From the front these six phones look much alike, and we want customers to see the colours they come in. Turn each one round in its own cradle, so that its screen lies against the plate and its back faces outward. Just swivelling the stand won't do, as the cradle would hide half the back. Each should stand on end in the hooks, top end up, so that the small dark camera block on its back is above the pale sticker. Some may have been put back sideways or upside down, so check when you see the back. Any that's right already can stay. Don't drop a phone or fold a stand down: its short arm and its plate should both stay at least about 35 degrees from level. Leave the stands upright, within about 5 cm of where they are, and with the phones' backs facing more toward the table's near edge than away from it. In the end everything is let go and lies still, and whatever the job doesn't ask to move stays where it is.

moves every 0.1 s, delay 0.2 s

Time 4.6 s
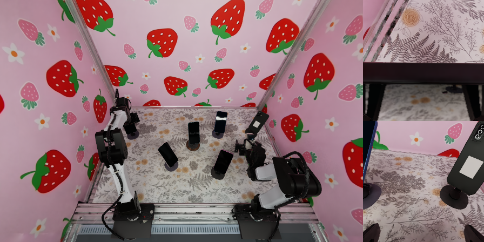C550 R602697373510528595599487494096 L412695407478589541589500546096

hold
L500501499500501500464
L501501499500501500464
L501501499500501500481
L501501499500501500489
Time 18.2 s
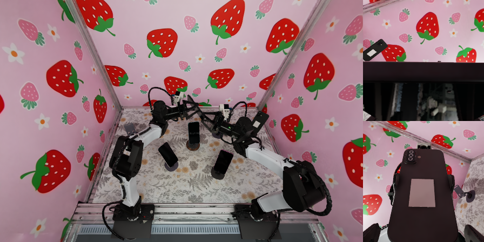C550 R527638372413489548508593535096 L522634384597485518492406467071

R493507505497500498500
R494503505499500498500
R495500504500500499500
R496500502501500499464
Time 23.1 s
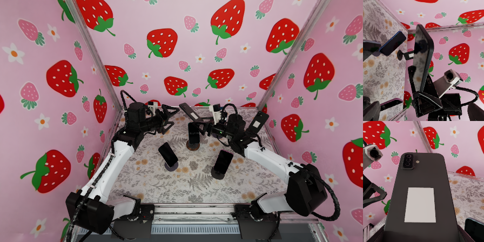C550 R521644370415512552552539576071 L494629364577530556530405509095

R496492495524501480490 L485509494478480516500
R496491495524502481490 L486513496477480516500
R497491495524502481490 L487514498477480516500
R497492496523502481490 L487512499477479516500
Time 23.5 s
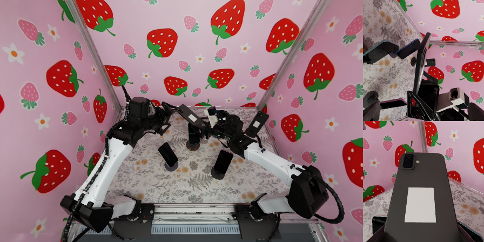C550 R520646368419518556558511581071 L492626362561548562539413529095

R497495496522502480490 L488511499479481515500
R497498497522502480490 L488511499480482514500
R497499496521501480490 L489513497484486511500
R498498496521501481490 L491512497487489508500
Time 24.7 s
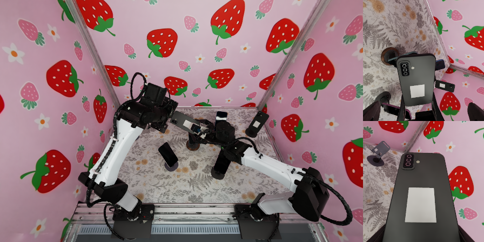C550 R517649366432525568543438566071 L489626363534572560542431559095

R499491498505500500490 L500502499
R499491498503500502490
R498491498502500503490
R498491497502499503490
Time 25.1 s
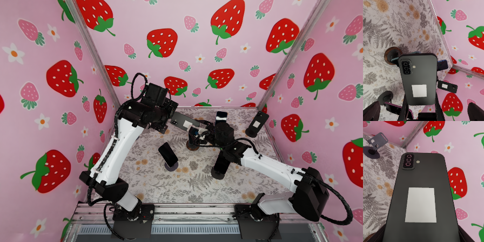C550 R517649366433525570540433562071 L489627363533574559543433560095

R498491497501499503490
R499493498
R499496499
R498498499
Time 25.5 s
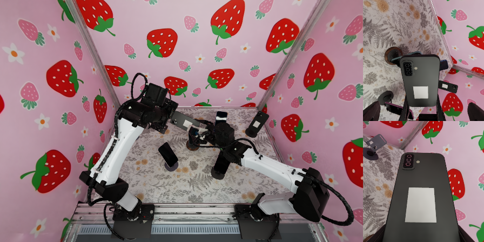C550 R517647365433523570541432561071 L489627363533574559543433560095

hold
hold
hold
hold
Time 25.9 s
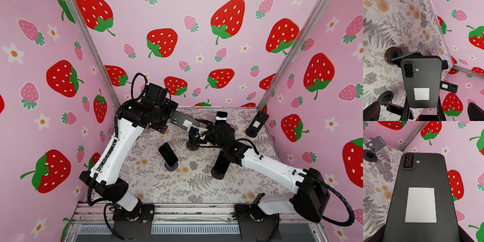C550 R516647365433523570541432561071 L489627363533574559543433560095

L504507506499502498500
L507514512499503496500
L509523518498505495500
L509530521498505495500
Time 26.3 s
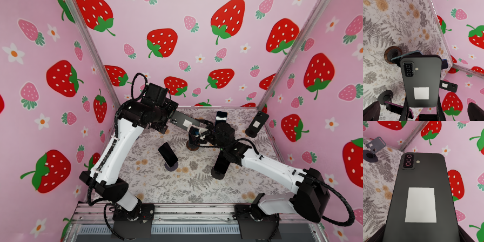C550 R516647365433523570542433561071 L490628364535574558543433560095

L510527522499505495500
L512523521500505496500
L511515516501504497500
L510513514502502498500
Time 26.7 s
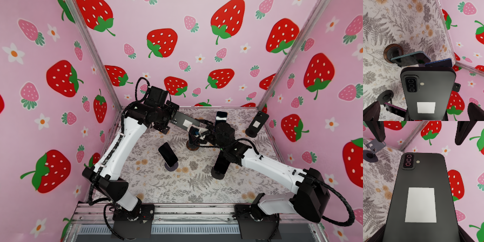C550 R516647365433523570542433561071 L492637369539575553542434562095

L508513512
L507514512
L506513510
L505512509
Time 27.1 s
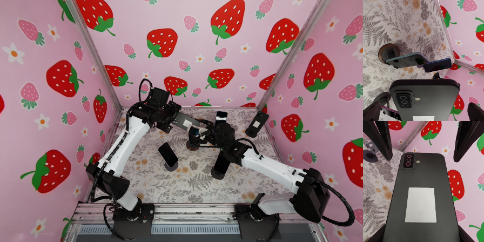C550 R516647365433523570542433561071 L494641372541574553542433561095

L505512508
L505512507
L505513507
R500502500 L504512506
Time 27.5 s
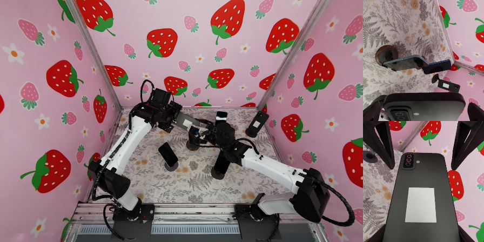C550 R516646365433522570542433561071 L495643374541573554542432560095

L503508505499499501500
L502506503499498501500
L501504502
hold
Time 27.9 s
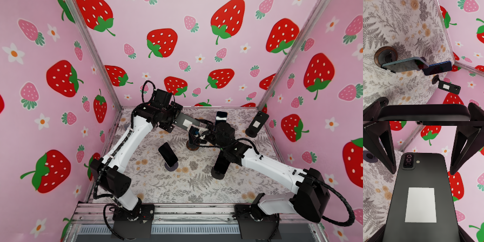C550 R516646365433522570541433561071 L496645376541574553542433561095

hold
hold
hold
L500500501500498501465
L500500501500499501465
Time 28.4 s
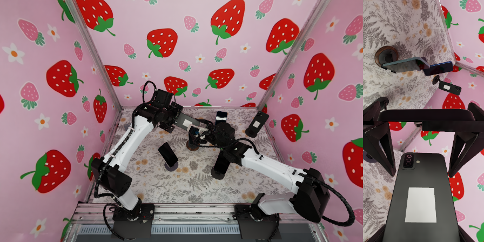C550 R516646365433522570541433561071 L496645376541574553542433561095

L500500501500499500481
L500500500500499500489
L500500500500499500489
L500500500500500500489
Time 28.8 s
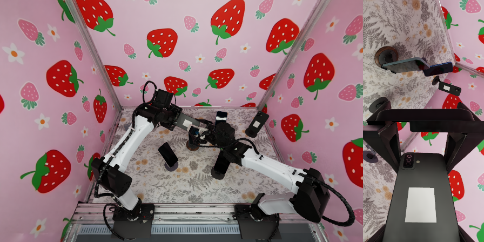C550 R516646365432523570541433561071 L496645376540574554541433562071

L500500500
L500500500
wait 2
R500501501500500500526
R500501501500500500526
R500502500500500500518
R501504500
R501505500 L501497499
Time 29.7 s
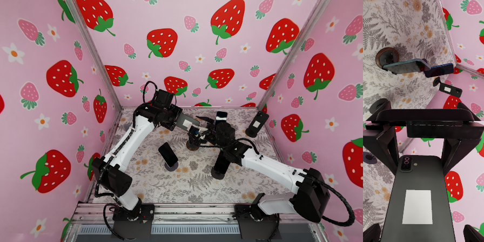C550 R516645365432521570542433561095 L496646376539575554542434562071

R501505500 L500497499
R503507497498500498500 L500497499
R505508494498500497500 L500497500
R509507490497500497500 L500498500
R514507486497500497500 L500498499
R519506481497500497500 L486498502501501505490
R521506479497500497500 L470498504501501510490
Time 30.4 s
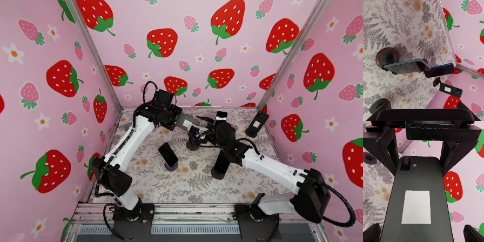C550 R517644364432521570542433561095 L496646376539575553542434562071

R516510483497500497500 L471497503501501510490
R517511482497500497500 L465501506501502513490
R519513480496500496500 L463507506500503516490
R521512478496500496500 L458510508500503518490
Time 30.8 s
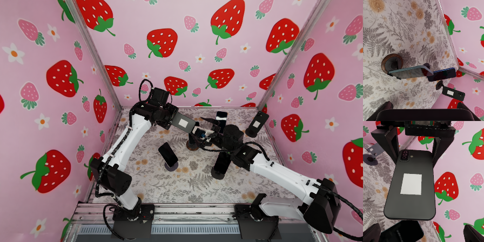C550 R522641359432519571543432560095 L489645377535576554546436561071

R521508478497500497500 L453513510499503520490
R520509479497500497500 L452514511499504521490
R519513481496500496500 L453514510499505521490
R515514485495500496500 L452514510499505521490
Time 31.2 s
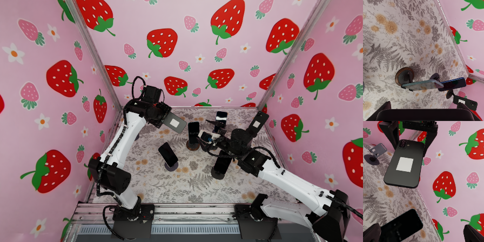C550 R528638352431517571544432559095 L477646380525580554556443560071

R513515488496500496500 L451514510499506521490
R511516491496500496500 L453514511498506521490
R508518494496501495500 L453515512499506521490
R506517497496501495500 L453515513499506522490
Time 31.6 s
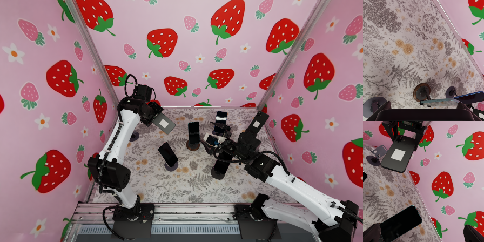C550 R531637348431517570544432559095 L463650384513583554566452558071

R504518499496501496500 L452514513500505522490
R503517499496501496500 L451517514499505522490
R503516499496501496500 L450519514498505522490
R503516499496501496500 L451522514497505522490
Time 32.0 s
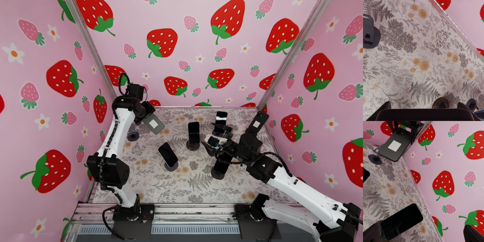C550 R532637347431518570543432559095 L450652387502584554576463554071

R503514499497500497500 L450521514497505522490
R503510500 L451519513498505522490
R502504500 L453516513498504520490
L464512510499503517490
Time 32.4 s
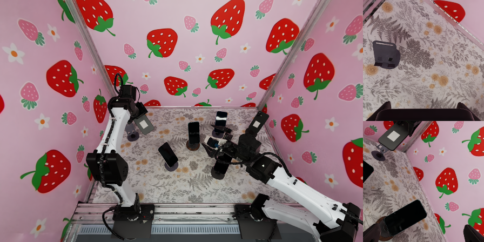C550 R532641347432522570541433562095 L436656391490584554583477551071

R500498500 L469511510499503515490
L473511508498503513490
L473511507498502512490
L474511506498501512490
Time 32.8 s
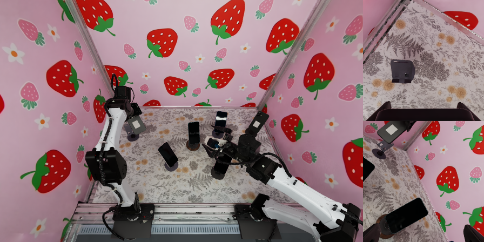C550 R533642347432522570541433562095 L428658393482582555587487548071

L477512505498500511490
L481511505498500509490
L482511504498500508490
L481511504497500508490
